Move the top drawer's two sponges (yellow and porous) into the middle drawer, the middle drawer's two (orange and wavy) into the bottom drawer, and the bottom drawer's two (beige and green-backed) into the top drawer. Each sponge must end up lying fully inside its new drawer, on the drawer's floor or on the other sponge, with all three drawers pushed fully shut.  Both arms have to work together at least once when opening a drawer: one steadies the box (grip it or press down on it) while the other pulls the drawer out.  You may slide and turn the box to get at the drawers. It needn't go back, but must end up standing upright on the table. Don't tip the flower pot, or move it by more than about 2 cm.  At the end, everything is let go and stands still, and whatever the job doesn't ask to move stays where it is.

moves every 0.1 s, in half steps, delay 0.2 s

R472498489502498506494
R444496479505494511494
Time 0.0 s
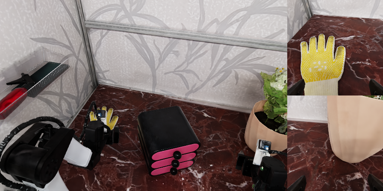C542 R610669349536534587593485467094 L457674391504543590600502494094

R420494469508492514487
R417488466511494518490
R426486468512498519495
R428486467512500519491
R430486466510502520491
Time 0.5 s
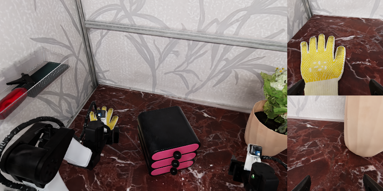C542 R596669345527534590596491475079 L457674391504543590600502494094

R431490464510502520494
R434490465510502520490
R435494463508504521491
R435494465508504521495
R436492467510504520491
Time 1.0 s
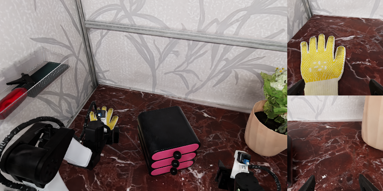C542 R578667339517531593598503481063 L457674391504543590600502494094

R437494469510504520491
R437496469510504520495
R436500473508498519500
R433498478508492519500
R430492483508488519500
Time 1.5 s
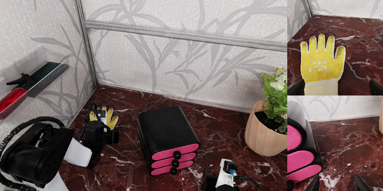C542 R559667331506530595598515489052 L457674391504543590600502494094

R421490486508484521500
R420488490508484521500
R426486495508484521500
R437482498509488518500
R446482499509490516500
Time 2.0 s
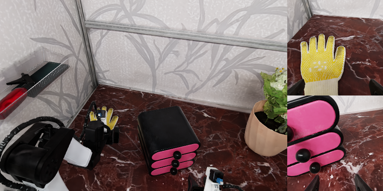C542 R545670327491529595598522502052 L457674391504543590600502494094

R452482499506490515500
R459482502506492515500
R465484502506492513500
R466488499505492511500
R466488499505492511500
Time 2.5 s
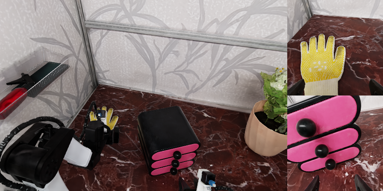C542 R538669326484527595596526509052 L457674391504543590600502494094

R466486499505494511500
R467486501505494511500
R473486502505496509500
R480488504502496508500
R484488503502498508500
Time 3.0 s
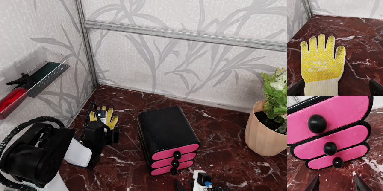C542 R535670325480526594595528512052 L457674391504543590600502494094

R487488504502498508500
R488490503504500507500
R488490503504498505500
R490490503
R494492502
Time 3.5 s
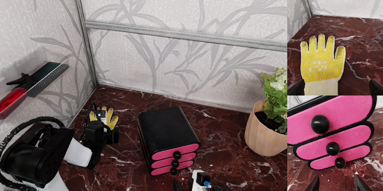C542 R533669325479525594595530514052 L457674391504543590600502494094

R496494501
hold
hold
hold
hold
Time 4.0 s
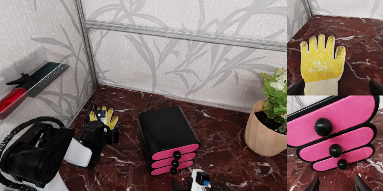C542 R532668325478524595594531514052 L457674391504543590600502494094

R497502524
R492504544500496500500
R493506546
R498506544
R496504537
R496504537499496498500
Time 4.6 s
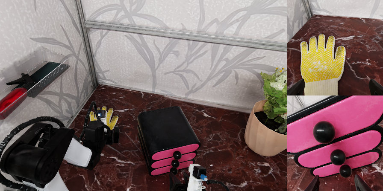C542 R530668331476524594593532516052 L457674391504543590600502494094

R498506530
R499508525
R500508521
R500506523
R504508522
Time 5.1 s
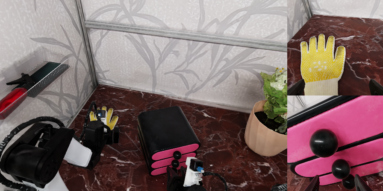C542 R528668337474523594593534517052 L457674391504543590600502494094

R504508522
R505510517498500494500
R508510512498500494500
R509512508498500492500
R508512506498500494500
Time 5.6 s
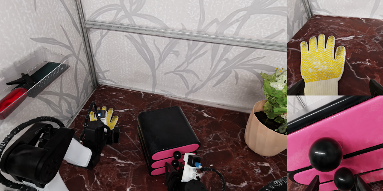C542 R527668340473523594592534518052 L457674391504543590600502494094

R510512505498502494500
R510510505498502494500
R508506506
R505504503
R502504501
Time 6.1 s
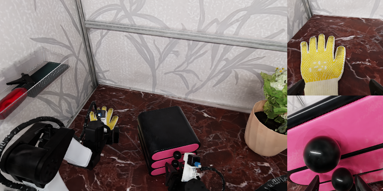C542 R528669340474524594593532518052 L457674391504543590600502494094

R502506499
R502504499
hold
R502502499498500501460
R502502499500500500460
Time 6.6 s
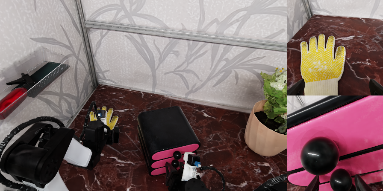C542 R528669340474524594593532518052 L457674391504543590600502494094

R500500500500500500466
R498498499501498502470
R498498499501498502470
R498498499501498502470
R497498503
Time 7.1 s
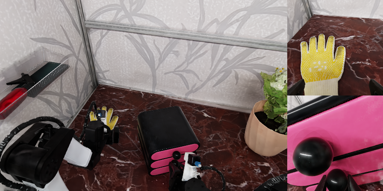C542 R529669341475524594594531517030 L457674391504543590600502494094

R496498509
R494498521
R492498529
R490496543
R489496549
R489496553
R489498553
R490498553 L505470503496506501500
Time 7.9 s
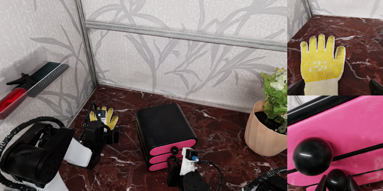C542 R527669347474524594593531518030 L457674391504543590600502494094

R490496553 L510442505490514501500
R495498539 L510440505492514500500
R497498534 L514432506488518503500
R497498532 L513452496477520507500
R499496538 L515448494471524508500
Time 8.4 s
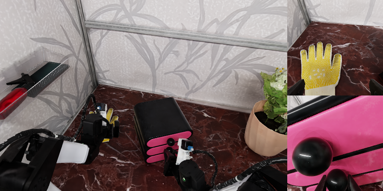C542 R525669355473524593593532518030 L459662393510542590599500489094

R502496543500500500490 L516430497473526508500
R505496544500498500490 L517430493473528508500
R507496544500496500490 L518440489471528508500
R509496545500492500490 L530448487469530509500
R514496548500490500490 L543448490469530509500
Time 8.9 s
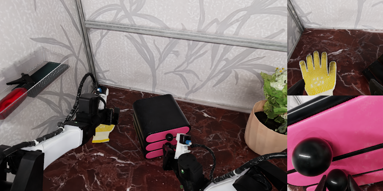C542 R525669361471525592593532520030 L462646396520551584597501476094

R513496546500490500490 L548454492469530509500
R514496548502488499490 L562480497470526511485
R514496548502486499490 L576500496472524510485
R514496548502486499490 L585508500474522510491
R514496548502486499490 L583508507478518511489
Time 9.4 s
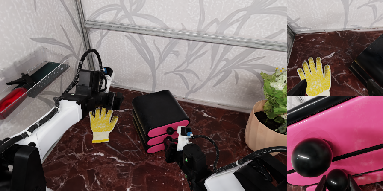C542 R527669369463525590590532528030 L472634399530561573593501462080

R512496547502486499490 L579504514482514509489
R510496547502486499490 L578504517486512510494
R507496544500488500490 L576504517486510510488
R504496541500490500490 L577504519486510510489
R502498535500492500490 L575504520486508508494
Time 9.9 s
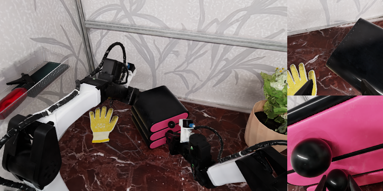C542 R529669377454525585587533537030 L490635403536569563586500450064

R499498534 L575506520486508508492
R497496532 L572508517486508508492
R497496526 L548510509488504508500
R497498520502500499490 L520528498492502507500
R499498517 L498544492493498506500
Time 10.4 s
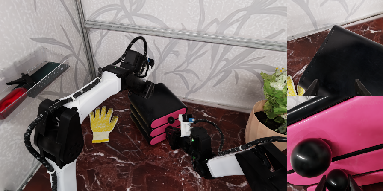C542 R528669382451525583585533540030 L507634409539573556582499443050

R501496516 L492540494495498506500
R502498514 L495534497497498505500
R501498512 L499518504
R503496512 L500518506
R503496512 L499524502
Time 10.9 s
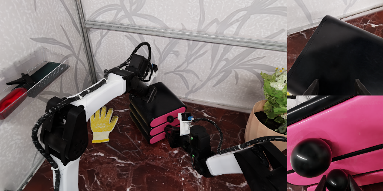C542 R528669383451525583585533541030 L507641407538576553582499443050

R503496512 L499522502
R503498510 L499518502
R502498508 L499516502
R502498508 L498522499
R502498506 L494522495
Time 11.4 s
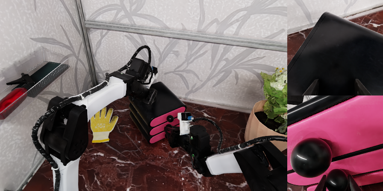C542 R528669384450525583585533541030 L507644408538575554582500443050

R503498503 L493528492495498504500
R503498503 L492534488493498506500
R503498503 L492534486493498506500
R503498503 L491534484492498507500
R503496503 L489534484490498507500
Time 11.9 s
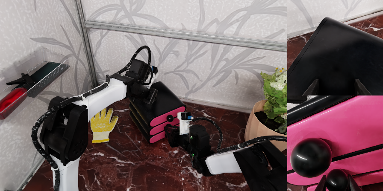C542 R528669384450525583585533541030 L508644410539572557582500443050

R503498503 L489536482488498508500
R502498501 L491534482488498508500
R503498503 L491534482488498508500
R502498501 L489534482488498508500
R503498503 L491534482488498508500
R502498501 L491532484488500508500
R503498503 L491532484489500505500
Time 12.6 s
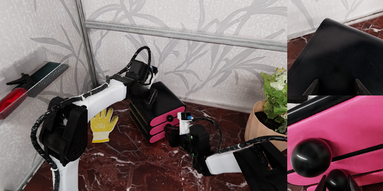C542 R528669384450525583585533541030 L508644410539571558582501443050

R502498501 L491534484489500505500
L492536486489500505500
R516498477 L492536486487500506500
R532500451 L492536486488500508500
R533500449 L492536486488500508500
R541500434 L492536486488500508500
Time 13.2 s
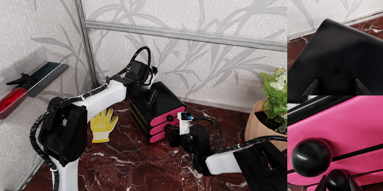C542 R529669383450524584585533541030 L508644410539571559583501444050

R545500426 L492536486488500508500
R551502418 L492536486488500508500
R552500416 L492536486488500508500
R554500415 L492536486488500508500
R553502418 L492536486488500508500
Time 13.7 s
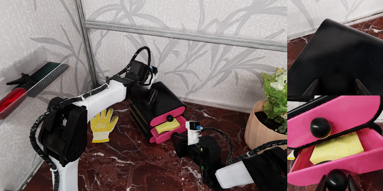C542 R536669370451523584585532541030 L508644410539571559583501444050

R549500425 L492536486488500508500
R542500438 L492536486488500508500
R538500445 L492536486488500508500
R534500453 L492536486488500508500
R527500463 L492534486488500508500
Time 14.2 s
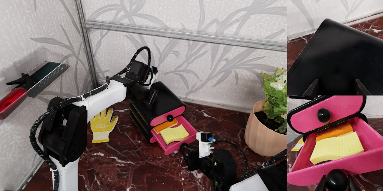C542 R543669358450523583585532542030 L508644410539571559583501444050

R524500468 L492536486488500508500
R523500470 L492536486488500508500
R524500468 L492534486488500508500
R524500468 L492536486488500508500
R525500470 L492536486488500508500
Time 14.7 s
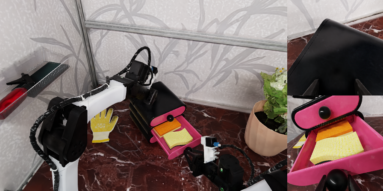C542 R545669354450523583585532542030 L508644410539571559583501444050

R523500470 L492536486488500508500
R520500475 L490536486488500508500
R517500478 L492534486488500508500
R516500483 L492536486488500508500
R514500483 L492536486488500508500
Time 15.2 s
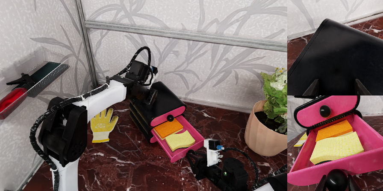C542 R547669351450524583585532542030 L508644410539571559583501444050

R514500485 L490536486488500508500
R514500485 L490536486488500508500
R513500488 L492536486488500508500
R508500493 L492534486488500508500
R506500498 L492536486488500508500
R506500498 L490534486488500508500
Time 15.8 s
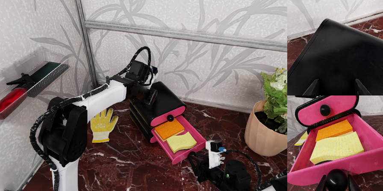C542 R548669349450524583585532542030 L508644410539571559583501444050

R504500499 L491506484488500508500
R501500498 L493476483488500508500
L493476483488500508500
L511468468493500504500
L533456455
L547444440
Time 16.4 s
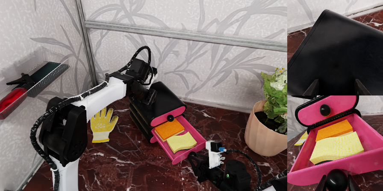C542 R548669349450524583585532542030 L506644406535577553583501445050

L554446428501512498500
L554446428504518499500
L547446438506520498500
L548450438504524499500
L554452434504528499500
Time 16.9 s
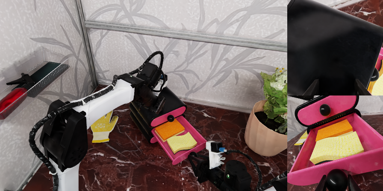C542 R548669349450524583585532542030 L515644392534582545579501439050

L554454436503530497500
L561456430501534498500
L564458425499536496500
L564460427499538496500
L567468430497538497500
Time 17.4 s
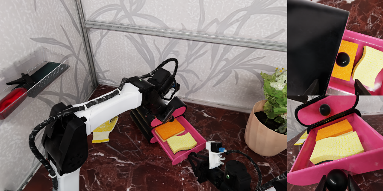C542 R548669349450524583585532542030 L523644378534587536569503427050

L569470442499538496500
L564472462502532493500
L553490482501522496523
L544498500501514498523
L541498511503508497513
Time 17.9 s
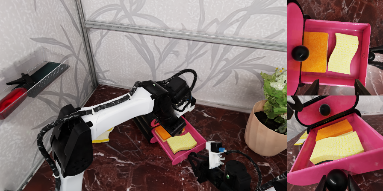C542 R548669349450524583585532542030 L530648364533592522554501416060

L539490513504508493500
L536482517506506492515
L535476521509506489515
L536474523509506487508
L535476521509506489500
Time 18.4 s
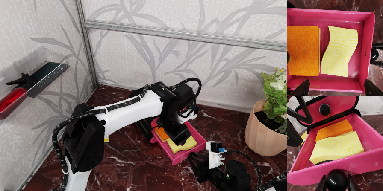C542 R548669349450524583585532541030 L532655363527595516552500415087

L536478523509504489500
L536478523509504489500
L535476521511504486500
L535470521511506486500
L535464521512506484500
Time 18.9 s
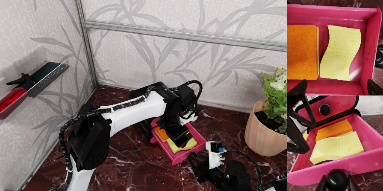C542 R548669349450524583585532541030 L532658363524596514552499415087

L535464521512504484500
L535462521512504484500
L535462521512506484500
L535462521512506484500
L530466518511504486500
L523478514509504489500
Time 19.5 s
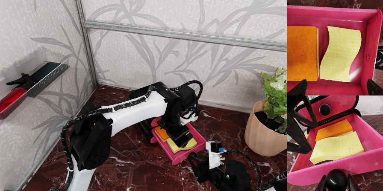C542 R548669349450524583585532541030 L533657364525596515552500414087

L515488508504502493500
L507496504
hold
hold
hold
